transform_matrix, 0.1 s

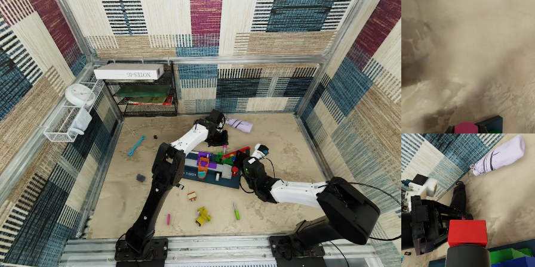R 358 -115 139, 94 12 -32, -14 -70 -70, 16. L 465 -63 72, 19 -53 -83, -20 -84 49, 18. Camera -109 69 863, 63 0 -78, -2 -100 -1
right matrix: 0.308 -0.144 0.941 0.358 -0.706 -0.697 0.124 -0.115 0.638 -0.702 -0.316 0.139; gripper: 0.016
left matrix: 0.961 -0.204 0.189 0.465 -0.076 -0.845 -0.530 -0.063 0.267 0.495 -0.827 0.072; gripper: 0.018

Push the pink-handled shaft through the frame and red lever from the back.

right matrix: 0.309 -0.143 0.940 0.358 -0.706 -0.697 0.126 -0.115 0.637 -0.703 -0.316 0.139; gripper: 0.011
left matrix: 0.970 -0.196 0.141 0.445 -0.095 -0.846 -0.525 -0.061 0.222 0.496 -0.839 0.076; gripper: 0.012
